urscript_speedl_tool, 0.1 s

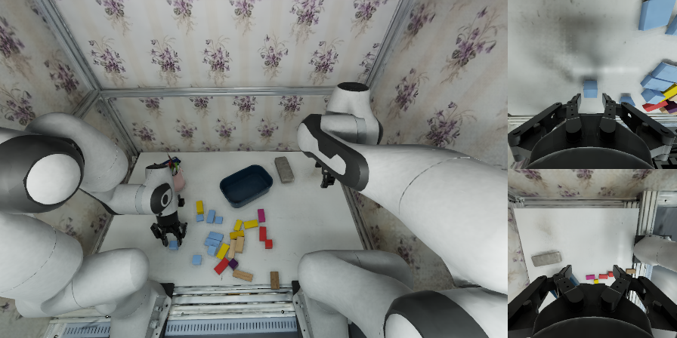R 239 586 457, 2 100 -3, 1 -3 -100, 85. L -317 846 320, 1 89 -45, 100 -1 2, 45. Camera 895, 1 77 64, 100 -1 0

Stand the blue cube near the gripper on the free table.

speedl(in_tool([0.000, 0.000, 0.000, 0.00, 0.00, 0.00]), a=5) # right
rq_move(0) # right
speedl(in_tool([0.023, -0.003, 0.038, 0.00, 0.00, 0.00]), a=5) # left
rq_move(121) # left
